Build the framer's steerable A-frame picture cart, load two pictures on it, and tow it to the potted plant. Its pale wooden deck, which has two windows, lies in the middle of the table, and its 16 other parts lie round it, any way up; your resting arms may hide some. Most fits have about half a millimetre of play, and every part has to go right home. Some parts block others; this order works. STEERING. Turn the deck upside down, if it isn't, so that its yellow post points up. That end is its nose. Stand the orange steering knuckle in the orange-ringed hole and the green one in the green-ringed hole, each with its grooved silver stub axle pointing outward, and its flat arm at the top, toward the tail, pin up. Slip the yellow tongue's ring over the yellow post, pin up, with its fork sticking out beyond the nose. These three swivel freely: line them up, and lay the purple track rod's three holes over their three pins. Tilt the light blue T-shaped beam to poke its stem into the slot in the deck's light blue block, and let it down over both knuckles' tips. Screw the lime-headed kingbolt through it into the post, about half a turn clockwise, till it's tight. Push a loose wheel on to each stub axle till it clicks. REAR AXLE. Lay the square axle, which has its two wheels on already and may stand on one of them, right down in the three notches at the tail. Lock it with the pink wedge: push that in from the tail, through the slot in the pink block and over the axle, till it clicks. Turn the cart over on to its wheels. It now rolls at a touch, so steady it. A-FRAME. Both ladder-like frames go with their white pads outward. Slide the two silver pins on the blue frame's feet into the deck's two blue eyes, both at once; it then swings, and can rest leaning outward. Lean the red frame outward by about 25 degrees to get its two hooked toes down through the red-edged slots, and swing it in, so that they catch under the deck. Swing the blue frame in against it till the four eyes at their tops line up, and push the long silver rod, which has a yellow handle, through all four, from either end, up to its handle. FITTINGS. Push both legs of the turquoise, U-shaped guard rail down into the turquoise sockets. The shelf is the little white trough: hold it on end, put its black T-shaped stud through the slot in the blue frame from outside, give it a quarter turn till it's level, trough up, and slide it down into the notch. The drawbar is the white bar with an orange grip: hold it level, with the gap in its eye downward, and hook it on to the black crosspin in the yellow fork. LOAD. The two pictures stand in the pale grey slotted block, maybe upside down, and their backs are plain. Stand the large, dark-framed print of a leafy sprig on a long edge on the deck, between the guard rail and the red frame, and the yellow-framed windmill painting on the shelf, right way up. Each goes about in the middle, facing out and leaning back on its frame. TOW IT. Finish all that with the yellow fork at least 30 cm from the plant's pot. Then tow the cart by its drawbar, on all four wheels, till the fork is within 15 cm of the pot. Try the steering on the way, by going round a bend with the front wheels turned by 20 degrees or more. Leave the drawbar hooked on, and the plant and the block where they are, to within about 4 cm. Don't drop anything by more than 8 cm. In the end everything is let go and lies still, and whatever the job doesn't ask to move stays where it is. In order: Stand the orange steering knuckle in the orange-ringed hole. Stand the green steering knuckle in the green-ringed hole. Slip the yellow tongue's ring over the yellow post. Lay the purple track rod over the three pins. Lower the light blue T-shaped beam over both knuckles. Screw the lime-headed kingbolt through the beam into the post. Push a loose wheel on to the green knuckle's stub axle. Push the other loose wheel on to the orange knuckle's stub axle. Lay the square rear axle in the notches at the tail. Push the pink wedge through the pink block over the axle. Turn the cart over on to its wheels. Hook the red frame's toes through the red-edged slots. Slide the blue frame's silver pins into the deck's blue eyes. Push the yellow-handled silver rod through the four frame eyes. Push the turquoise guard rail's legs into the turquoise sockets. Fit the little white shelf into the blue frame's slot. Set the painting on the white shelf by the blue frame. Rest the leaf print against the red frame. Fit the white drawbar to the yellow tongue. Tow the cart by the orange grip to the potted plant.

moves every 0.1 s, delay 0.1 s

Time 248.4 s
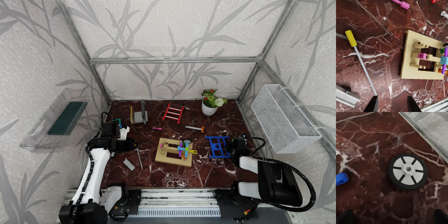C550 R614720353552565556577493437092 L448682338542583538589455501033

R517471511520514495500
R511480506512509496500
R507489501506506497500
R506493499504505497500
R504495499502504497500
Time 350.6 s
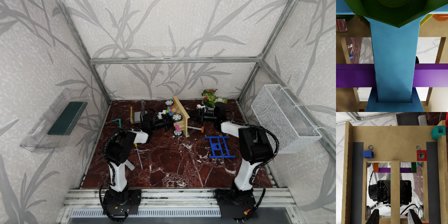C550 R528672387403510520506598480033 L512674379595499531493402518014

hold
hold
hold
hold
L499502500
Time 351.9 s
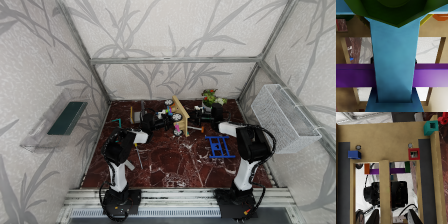C550 R523675387402512518508597478033 L512674379594499533493402518014

R483489511504501501500 L500502500
R485488510504502501500
R483488509504501501500
R482489506503500502500
R483489504503499502500 L502501498
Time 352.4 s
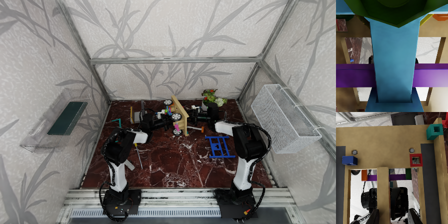C550 R519676389403513520509597479033 L511674380594499535492402518014

R483489503503499502500 L504501496
R481489501503499502500 L505501495500503500490
R479489501503498502500 L505500495500503500490
R479489500503498502500 L505500495500503500490
R478489499503497501500 L505500494500504500490
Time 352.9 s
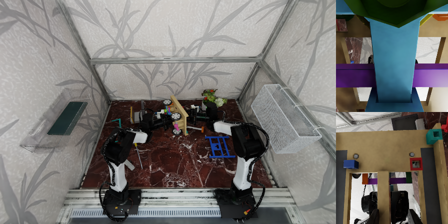C550 R518677392403513523508597479033 L510674381593499536492402518014

R479488497503497501500 L505500494500504500490
R480488496503496502500 L506500493500504500490
R481488494503496502500 L506500493500504500490
R481488494503495502500 L506500493500504500490
R481488494503495502500 L506500493500504500490
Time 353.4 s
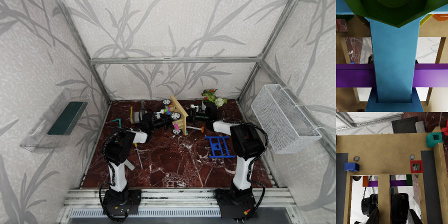C550 R517677392404513524508597479033 L510674382593500537492402518014

R481488494503495502500 L506500493500504500490
R481488494503495502500 L506500493500504500490
R481488493503495502500 L506500493500504500490
R481488493503495502491 L506500493500504500490
R481488493503495502491 L506500493500504500490
R481489493502495502482 L506499493500504500490
R481490493502495501484 L506498493501504499490
R482491492501495501487 L506497493502504499490
R483494491501495501491 L506496494502504499490
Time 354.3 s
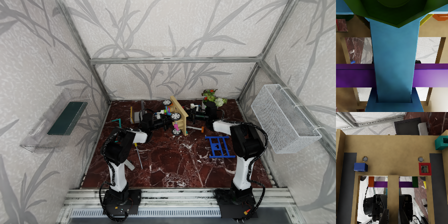C550 R517675393404512524507598481005 L510675381593501536493402520014

R483496491500495501495 L506496494502504499490
R483497490500495501500 L506495494502503499490
R484497490500495501500 L506495494502503499490
R484497490500495501500 L506496494502504499490
R484497490500495501500 L506495494502504499490
R484497490500495501500 L506495494502504499490
R485497490500495501500 L506496494502504499490
R485497490500494501500 L506495494502504499490
R485497490500494501500 L506495494502504499490
R484497490500494501500 L506495494502504499490
R485497490500494501500 L506495494502504499490
R485497490500494501500 L506495494502504499490
R493497490500495500500 L506496494502504499490
R499497491500496500500 L506495494502504499490
R504498491500497500500 L506495494502504499490
R508497491 L506495494502504499490
R508497491 L506495494502503499490
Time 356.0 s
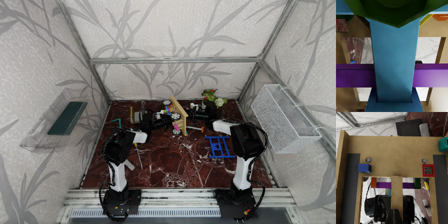C550 R517675393404512525507598481000 L510675381593501536493402520014

R510497492500498500525 L505495495502503499490
R511496493501499500525 L503495498502502499490
R512493494502499500517 L501496500
R513488497503500501500 L500498501
R515487498503501501500 L499498503
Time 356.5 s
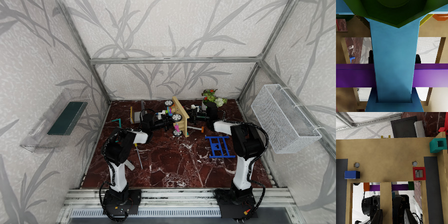C550 R519677392403513523508597478024 L512675379595500532494402519014

R515487498503501501500 L498498505
R513487498504501501522 L496498506501497499490
R512486499504501500522 L495498508501496499490
R511485500504502500511 L495500508500496500490
R511484501505502501500 L494502509499496500490
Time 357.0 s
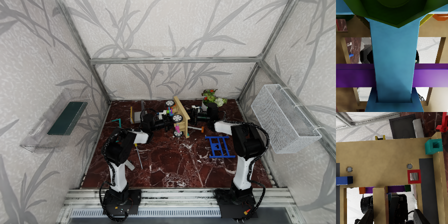C550 R520678391403513522508597477046 L513674377596499529493402517014

R511484502505502501500 L494503509499495500490
R510487502504502501500 L495503508498496500490
R508491502503502500500 L496504506498497501490
R506497502 L497504505498497501490
R503500502 L497504505
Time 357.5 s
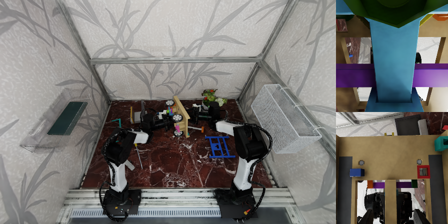C550 R522673391403512523507598481046 L513673378595498530493402517014

R501502501 L497504504
R500502501 L498504502
R500502501 L499503501
R500502501 L500502500
R500502501
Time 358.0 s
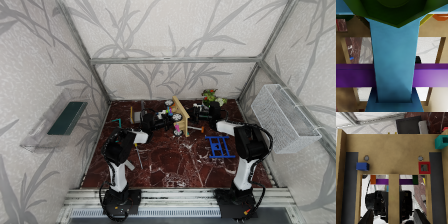C550 R522673391403512523507598481046 L512674379595499532493402519014

R500502501
R500502501
hold
hold
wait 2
R494502494499497501500
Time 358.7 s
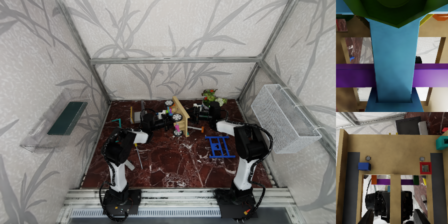C550 R522673391404512524507598481046 L512674379595500532493402519014

R488502489498495502500
R489502490498495502500
R486501493498496502500
R483500496499496501500
R482501498499497501500
R484502501
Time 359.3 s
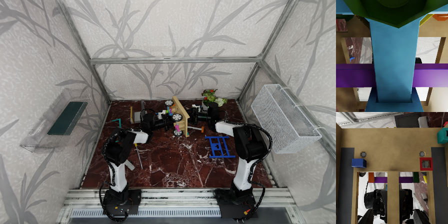C550 R518674389403512521507598480046 L512674379595500532493402519014

R486502505
R486502507
R486501507
R487500505
R488500505
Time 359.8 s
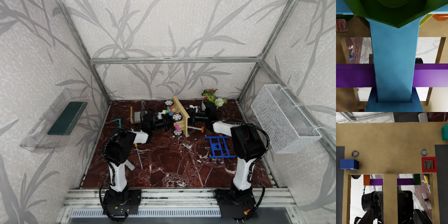C550 R515675389403512520508597479046 L512674379595500532493402519014

R490499505500499501491
R492499505500499501491
R493500504500499501490
R494501504500499501495
R494501503
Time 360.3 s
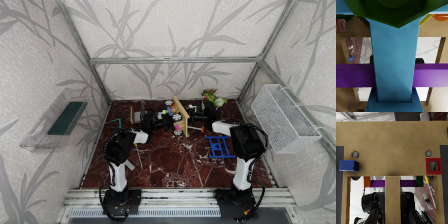C550 R514675390403512520508598479033 L512674379595500532493402519014

R495501503
R497499501
R498498501
hold
hold
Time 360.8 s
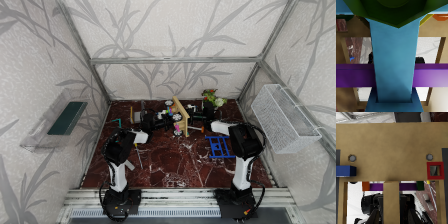C550 R513675390402511519507598479033 L512674379595500532493402519014

hold
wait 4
R500500500500500500490
R500500500500500500490
R500500500500500500481
R500500500500500500484
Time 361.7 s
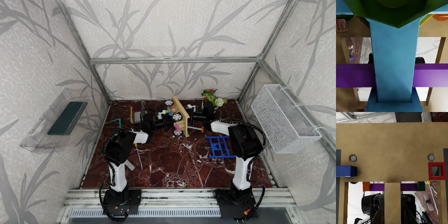C550 R512675390402511519507598480021 L512674379595500532493402519014

R500500500500500500487
R500500500500500500489
R501501500499500500494
R500500500499500500494
R500501500499500500494
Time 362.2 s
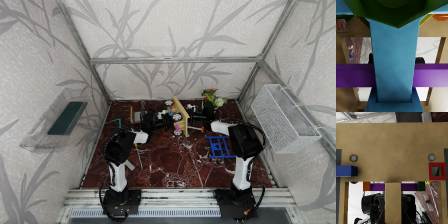C550 R512675390402511519507598480014 L512674379595500532493402519014

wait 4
L500499499
L500499499500500500514
L500499499500500500514
L500500499500500500511
R501497500 L500503498
R501497500 L500503498
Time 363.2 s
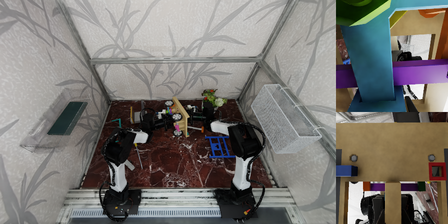C550 R512676390402511519507597477014 L512674379594499533493402517027

R501497500 L500502499
R501497500 L500503499
R500497500 L500503499
R501497500 L492503496
R501497500 L483503493
R500497500 L474504490
R502497501 L468504488
R505497503 L466504490
R508497505 L465504491499499501500
